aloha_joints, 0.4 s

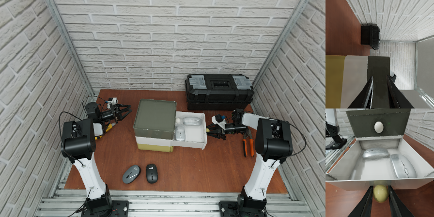R joints -6 117 73 -51 -69 -94, 363 -191 106, 8 93 -36, 99 -10 -2, 29. L joints 14 116 57 57 78 -89, 447 243 185, 42 -91 -1, 3 1 100, 30. Camera -122 59 880, 64 0 -77, 1 -100 1
[0.238, 2.027, 0.995, 0.995, 1.369, -1.562, 0.33, -0.111, 2.035, 1.271, -0.898, -1.205, -1.649, 0.31]

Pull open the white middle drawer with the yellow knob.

[0.238, 2.027, 0.995, 0.995, 1.369, -1.562, 0.33, -0.122, 2.031, 1.269, -0.930, -1.214, -1.686, 0.10]
